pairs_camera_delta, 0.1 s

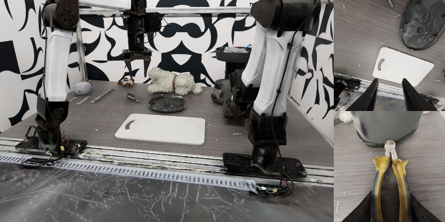R 270 14 916, 17 29 94, 98 6 -19, 60. L -107 -139 876, 1 91 40, 98 -8 16, 44. Camera 393, 0 -92 -39

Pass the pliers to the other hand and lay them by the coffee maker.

R: position x=-6 y=+13 z=-4 rotation rx=-1.5 ry=-2.2 rz=+0.2 grip=-41 | L: grip=+1
